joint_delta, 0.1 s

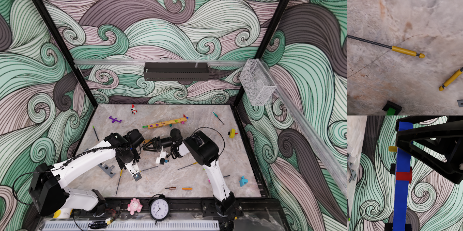R joints 37 131 61 77 -70 -97, 275 99 142, -29 95 5, -22 -11 97, 42. L joints -40 80 62 -69 -3 107, 186 158 132, 8 0 -100, -54 84 -5, 34. Camera -134 -53 896, 65 -1 -76, 0 -100 1

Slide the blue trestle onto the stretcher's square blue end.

R500500500500500500499 L493499501503483491466
